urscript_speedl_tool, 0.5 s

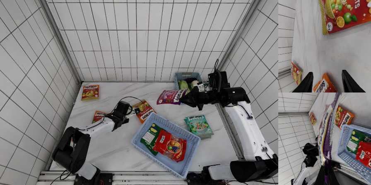R 214 563 430, -70 62 36, 52 79 -33, 7. L -106 801 502, 3 72 69, 30 66 -69, 46. Camera 890, 0 76 65, 100 0 0

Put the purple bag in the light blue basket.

speedl(in_tool([-0.126, 0.027, 0.017, 0.15, -0.02, -0.01]), a=5) # right
rq_move(255) # right
speedl(in_tool([0.023, 0.005, 0.021, -0.01, 0.34, 0.34]), a=5) # left
rq_move(128) # left
